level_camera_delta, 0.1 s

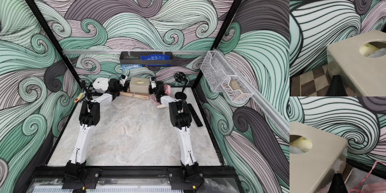R 52 688 713, -39 32 86, 91 1 41, 0. L -142 682 737, 63 22 74, 76 -2 -65, 0. Camera 799, 0 76 65, 100 0 0

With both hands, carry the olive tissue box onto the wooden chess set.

R510495493502496499500 L481502502502501501500
